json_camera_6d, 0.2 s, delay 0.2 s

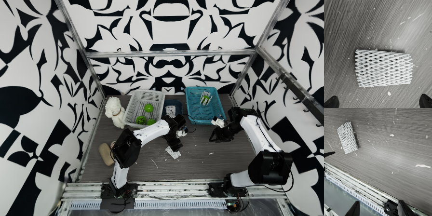R 300 187 791, -50 60 62, 86 22 47, 47. L 67 232 867, 15 66 73, 52 58 -63, 89. Camera 907, 0 -63 -78
{"right": {"position": [0.300, 0.187, 0.791], "rotation": [-0.146, -0.766, 0.626, 0.856, 0.220, 0.469], "gripper": 0.047}, "left": {"position": [0.067, 0.232, 0.867], "rotation": [0.844, -0.470, 0.258, 0.516, 0.582, -0.629], "gripper": 0.089}}

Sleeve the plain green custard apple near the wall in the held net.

{"right": {"position": [0.300, 0.187, 0.791], "rotation": [-0.146, -0.766, 0.626, 0.856, 0.220, 0.469], "gripper": 0.048}, "left": {"position": [0.071, 0.234, 0.867], "rotation": [0.569, -0.679, 0.465, 0.813, 0.377, -0.444], "gripper": 0.090}}
